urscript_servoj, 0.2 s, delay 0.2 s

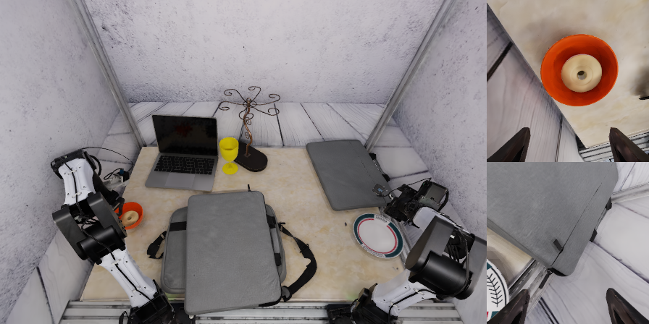R joints -36 92 52 -5 -17 -85, 369 -516 109, 72 -17 -67, 53 -50 69, 74. L joints 35 114 104 -80 0 61, 304 527 139, -1 0 -100, -43 -90 0, 75. Camera -128 63 876, 66 0 -75, 0 -100 1
servoj([-0.6321, 1.6121, 0.9073, -0.0799, -0.2965, -1.4763]) # right
rq_move(48) # right
servoj([0.6186, 1.9889, 1.8106, -1.3979, -0.0063, 1.0664]) # left
rq_move(43) # left

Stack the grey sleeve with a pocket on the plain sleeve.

servoj([-0.7551, 1.6976, 0.8917, 0.0408, -0.5020, -1.8610]) # right
rq_move(24) # right
rq_move(41) # left
